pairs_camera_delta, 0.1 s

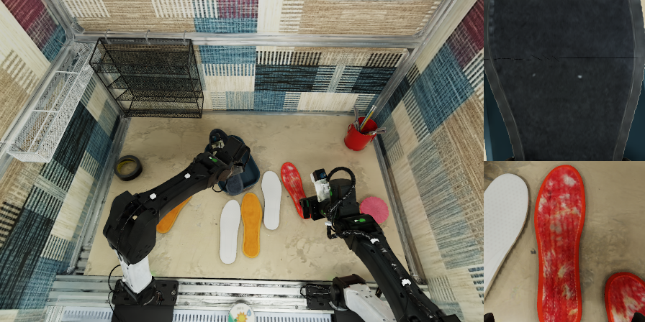R 241 125 831, -17 -15 98, 96 -24 13, 86. L -49 19 893, 5 -4 100, 94 -34 -6, 64. Camera 910, -1 -49 -87

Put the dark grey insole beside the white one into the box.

R: rotation rx=-0.1 ry=+0.0 rz=+0.0 grip=-1 | L: position x=+14 y=-33 z=+3 rotation rx=+3.0 ry=+2.2 rz=-4.0 grip=-7
